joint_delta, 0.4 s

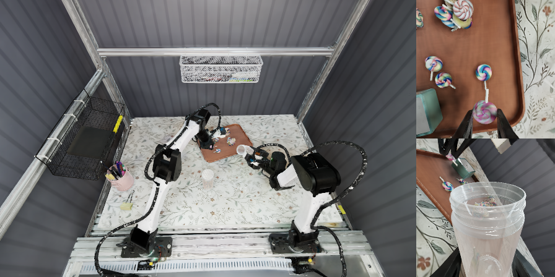R joints 8 112 30 67 -26 -54, 420 -171 80, 80 56 -21, 51 -46 72, 54. L joints -24 146 138 -69 21 50, 472 29 68, 5 -39 -92, -98 -22 3, 25. Camera -123 55 876, 63 -1 -78, -2 -100 0

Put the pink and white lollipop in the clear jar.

R500500500500500500486 L499493498504491496494
